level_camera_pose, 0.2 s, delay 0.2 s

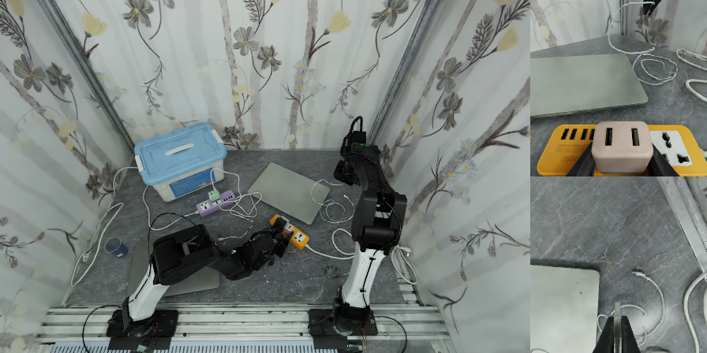R 313 756 593, 10 94 31, 89 6 -46, 6. L 78 836 419, 62 28 73, 76 0 -65, 41. Camera 887, 0 78 63, 100 0 0
R578689398510594531589506454006 L520709355562528573576500435041

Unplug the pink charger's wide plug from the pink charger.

R590697412520584550591503459000 L520709355562529573576501436000
